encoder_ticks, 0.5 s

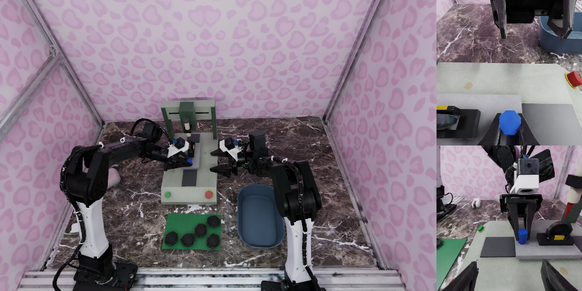R joints 17 123 74 16 -76 -32, 395 -10 139, -10 99 -12, 100 10 -1, 68. L joints -9 118 78 -26 56 61, 412 97 94, 9 -86 -50, -99 -11 1, 19. Camera -123 -116 898, 62 10 -78, 12 -99 -3
2241,3444,2891,2229,1181,1687,68,1951,3385,2937,1754,2689,2743,19

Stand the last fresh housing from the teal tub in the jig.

2241,3447,2889,2228,1186,1690,68,1954,3395,2947,1761,2693,2737,13
